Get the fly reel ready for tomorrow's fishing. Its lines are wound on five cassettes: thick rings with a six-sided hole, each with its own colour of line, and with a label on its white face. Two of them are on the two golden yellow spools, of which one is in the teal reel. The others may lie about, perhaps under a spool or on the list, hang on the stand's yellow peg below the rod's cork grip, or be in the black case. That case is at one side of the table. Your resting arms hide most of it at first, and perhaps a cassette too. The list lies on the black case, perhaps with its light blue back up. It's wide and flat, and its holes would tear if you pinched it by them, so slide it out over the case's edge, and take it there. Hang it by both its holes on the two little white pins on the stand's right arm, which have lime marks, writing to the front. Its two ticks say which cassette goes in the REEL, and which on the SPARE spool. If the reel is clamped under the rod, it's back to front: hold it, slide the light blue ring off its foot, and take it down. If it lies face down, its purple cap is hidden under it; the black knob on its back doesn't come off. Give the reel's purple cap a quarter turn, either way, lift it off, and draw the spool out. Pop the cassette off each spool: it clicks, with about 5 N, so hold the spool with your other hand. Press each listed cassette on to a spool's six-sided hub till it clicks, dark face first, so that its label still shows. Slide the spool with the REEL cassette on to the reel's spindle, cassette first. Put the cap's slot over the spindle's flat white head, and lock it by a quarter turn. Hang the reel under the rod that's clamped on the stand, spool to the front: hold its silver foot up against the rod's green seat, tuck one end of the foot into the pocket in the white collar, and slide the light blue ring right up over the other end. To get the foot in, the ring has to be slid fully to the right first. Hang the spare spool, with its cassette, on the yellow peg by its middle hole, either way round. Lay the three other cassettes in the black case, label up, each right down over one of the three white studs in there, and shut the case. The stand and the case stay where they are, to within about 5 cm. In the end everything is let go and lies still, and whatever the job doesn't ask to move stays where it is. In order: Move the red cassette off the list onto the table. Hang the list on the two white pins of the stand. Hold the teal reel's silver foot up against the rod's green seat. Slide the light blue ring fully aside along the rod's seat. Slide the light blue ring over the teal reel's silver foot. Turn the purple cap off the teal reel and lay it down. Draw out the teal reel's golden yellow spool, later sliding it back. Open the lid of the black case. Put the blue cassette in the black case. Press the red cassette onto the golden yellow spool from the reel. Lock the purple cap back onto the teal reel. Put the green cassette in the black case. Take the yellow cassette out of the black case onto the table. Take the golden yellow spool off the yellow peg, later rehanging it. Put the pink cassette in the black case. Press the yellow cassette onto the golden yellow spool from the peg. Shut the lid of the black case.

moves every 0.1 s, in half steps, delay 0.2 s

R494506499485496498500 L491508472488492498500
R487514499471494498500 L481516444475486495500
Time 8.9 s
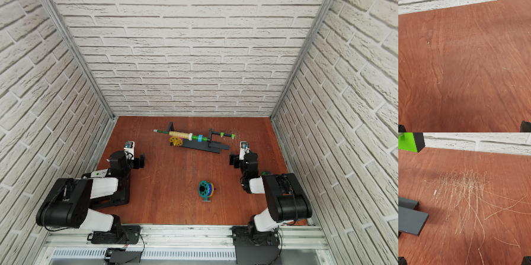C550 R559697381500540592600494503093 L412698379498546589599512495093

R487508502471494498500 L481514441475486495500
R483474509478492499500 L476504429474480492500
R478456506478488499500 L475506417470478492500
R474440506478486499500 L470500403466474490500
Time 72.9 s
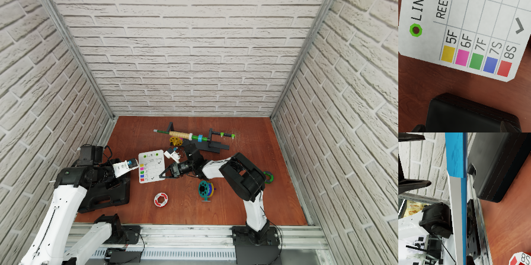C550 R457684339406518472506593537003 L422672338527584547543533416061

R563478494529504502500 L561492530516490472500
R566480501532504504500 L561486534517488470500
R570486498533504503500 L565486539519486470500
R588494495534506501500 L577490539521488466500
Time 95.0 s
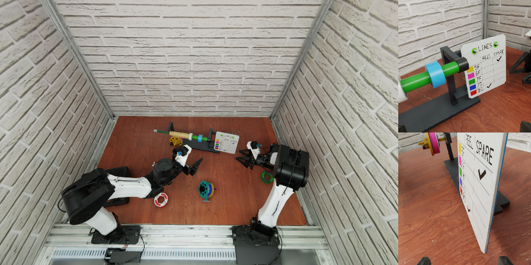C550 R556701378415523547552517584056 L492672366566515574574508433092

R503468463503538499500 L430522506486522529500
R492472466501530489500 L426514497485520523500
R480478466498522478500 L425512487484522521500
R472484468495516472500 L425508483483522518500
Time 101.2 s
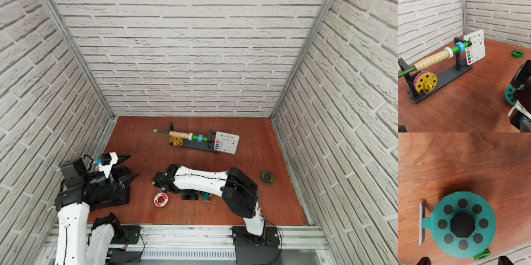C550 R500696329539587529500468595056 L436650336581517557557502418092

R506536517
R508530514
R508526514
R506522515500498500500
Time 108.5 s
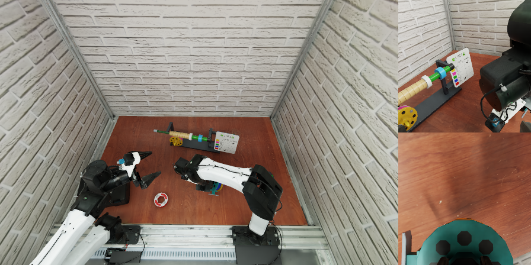C550 R515696337530592524521469593028 L458647337585509551550510414092

R443504520509536553490
R441498524509538553490
R438496525509538553490
R434492527508536555490
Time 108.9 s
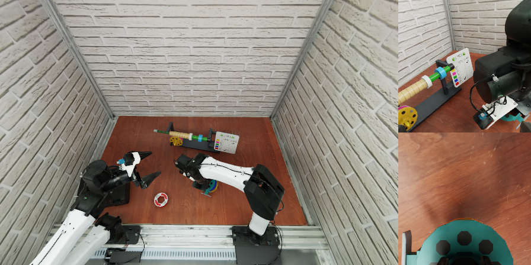C550 R509698339516596521542474587028 L458647337585509551550510414092

R433488529509536558490
R432482531508536559490
R429476531508536559490
R425468536505534560490
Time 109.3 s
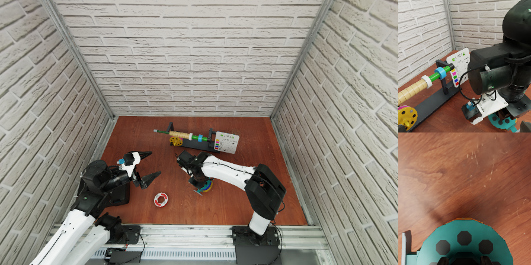C550 R503700341501598520561484577028 L458647337585509551550510414092

R426462538504532562490
R427454539503530564490
R426446541504530566490
R426442538503528568490
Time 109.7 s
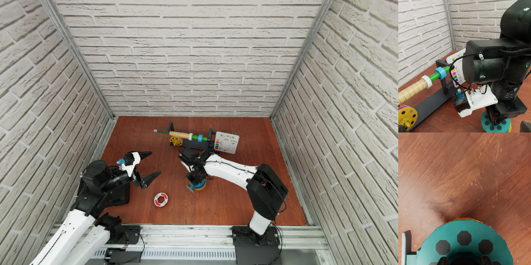C550 R497699344485597519576499565028 L458647337585509551550510414092

R424438537503526568490
R425434540502524570490
R424428542502522570490
R425422543501522572490
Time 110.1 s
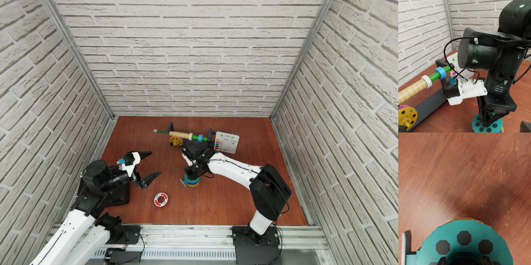C550 R491696348467593519583519552028 L458647337585509551550509414092

R426414541502520574490
R427408539502518574490
R429402540503516575490
R430396539502514577490
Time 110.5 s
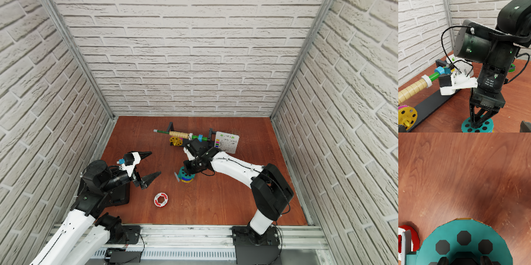C550 R486692352450585519583540538028 L458647337585509551550509414092

R433390538504514578490
R436384535503512580490
R439378535505508581490
R443370532507506582490
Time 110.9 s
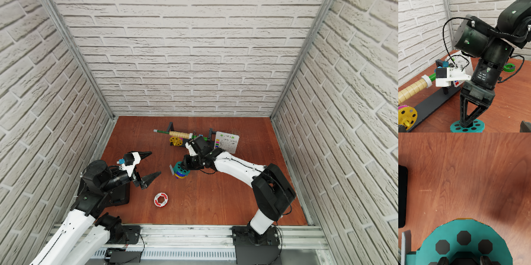C550 R481688355434573520575561524028 L458647337585509551550509414092

R448366531507504582490
R454360525507500582490
R459354520508498583490
R468352512509494581490
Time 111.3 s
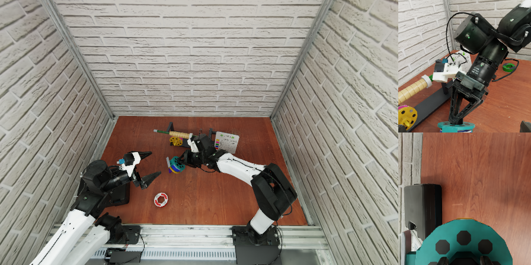C550 R477682359420556522559580510028 L458647337585509551550509414093

R475352504509490581490
R487348490510482579490
R497348480511476578490
R512352463513470574490
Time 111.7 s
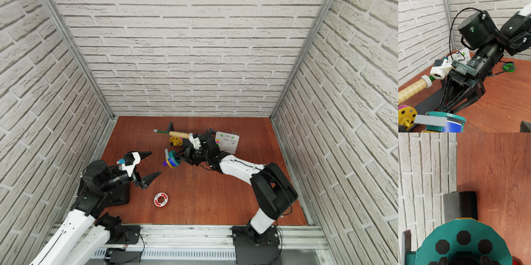C550 R475674361409534521535594500028 L458647337585509551550509414093

R524358449514464570490
R518370432517462560490
R508378424522464551490
R501390425526468544490
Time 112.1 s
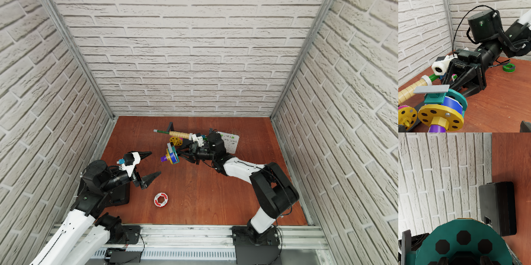C550 R477665359401512513510599491028 L458647337585509551550509414093

R500404438529476535490
R492416445530482528490
R487428454530488524490
R485434457529492521490
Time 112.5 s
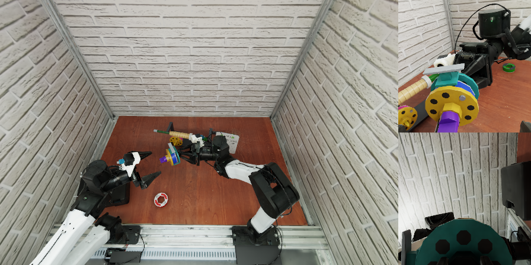C550 R477659354400501504500599489027 L458647337585509551550509414093

R487438463529494518490
R489438466529496518490
R491438472529498518490
R490438474529500518490
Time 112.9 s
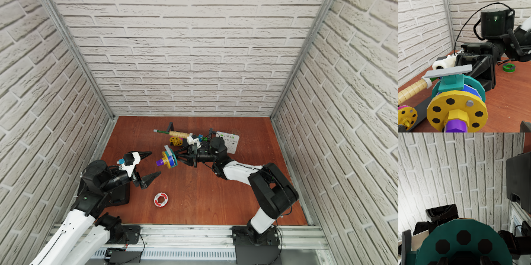C550 R474658350400500500500599490027 L458647337585509551550509414093

R493438475529500518490
R498438478529500518490
R503438483529500518490
R504436484530500519490
